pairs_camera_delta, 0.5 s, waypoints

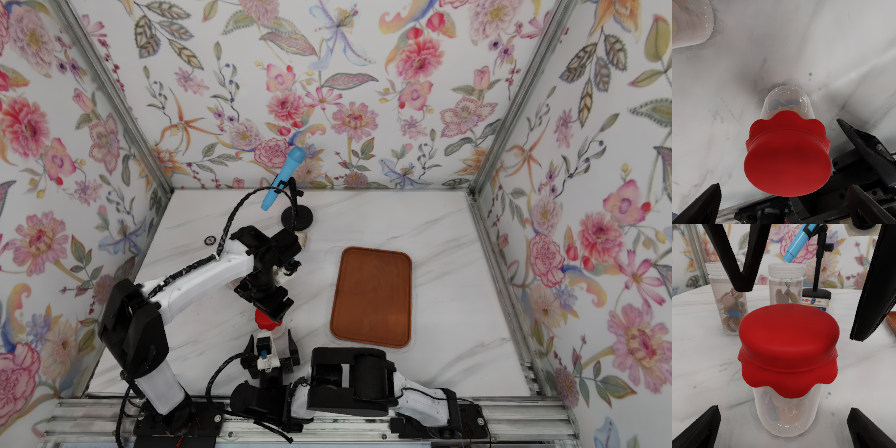R -169 294 856, -15 -69 71, 99 -12 9, 91. L -175 211 824, -7 70 72, 82 44 -35, 89. Camera 898, -1 -63 -78

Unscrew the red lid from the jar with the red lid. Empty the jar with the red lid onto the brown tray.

R: position x=-5 y=-22 z=+30 rotation rx=+1.1 ry=-0.1 rz=-1.5 grip=-1 | L: position x=+4 y=+11 z=+16 rotation rx=-2.3 ry=+1.2 rz=+3.2 grip=-1
